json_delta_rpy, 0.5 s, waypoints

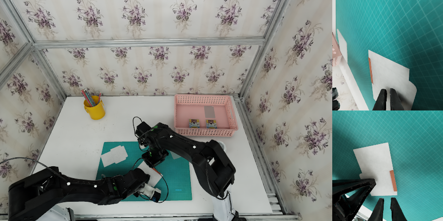R 243 -22 73, -7 12 -99, 62 -77 -14, 8. L 205 10 19, 54 -43 -72, -57 44 -69, 3. Camera -115 -77 881, 64 0 -76, -1 -100 0

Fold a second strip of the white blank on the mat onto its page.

{"right": {"position": {"x": -14.1, "y": -11.8, "z": -8.0}, "rotation": {"roll": 1.1, "pitch": 1.7, "yaw": -27.6}, "grip": 0.29}, "left": {"position": {"x": -0.2, "y": 2.1, "z": -3.3}, "rotation": {"roll": 0.8, "pitch": 1.0, "yaw": -0.1}}}
